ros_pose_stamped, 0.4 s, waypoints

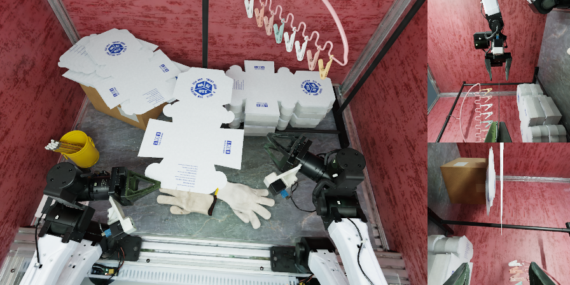R 247 -157 295, 55 83 -3, -2 5 100, 53. L 113 123 291, 12 -99 1, 3 -1 -100, 2. Camera -88 -23 853, 50 2 -86, 6 -100 1
right_pose: {position: {x: 0.2472, y: -0.1574, z: 0.2954}, orientation: {x: 0.193, y: 0.692, z: 0.661, w: 0.216}}
right_gripper: {position: 0.0529}
left_pose: {position: {x: 0.1128, y: 0.1226, z: 0.2906}, orientation: {x: -0.035, y: 0.703, z: -0.709, w: 0.053}}
left_gripper: {position: 0.0017}

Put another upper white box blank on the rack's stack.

right_pose: {position: {x: 0.2240, y: -0.1448, z: 0.2908}, orientation: {x: 0.110, y: 0.695, z: 0.697, w: 0.136}}
right_gripper: {position: 0.0537}
left_pose: {position: {x: 0.1175, y: 0.1122, z: 0.2818}, orientation: {x: -0.023, y: 0.708, z: -0.705, w: 0.029}}
left_gripper: {position: 0.0000}
